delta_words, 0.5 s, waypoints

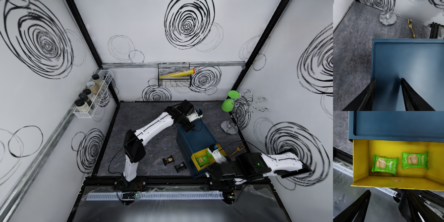R 256 671 177, -20 92 33, 91 5 42, 76. L 165 656 424, 57 80 16, 35 -7 -93, 53. Camera 893, 0 76 65, 100 0 0

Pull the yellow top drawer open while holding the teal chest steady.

R left 11 up 28 away 14 tipaway 3 ccw 25 tipright 2 close 15 L left 2 down 9 away 9 tipaway 1 ccw 2 tipleft 2 open 1
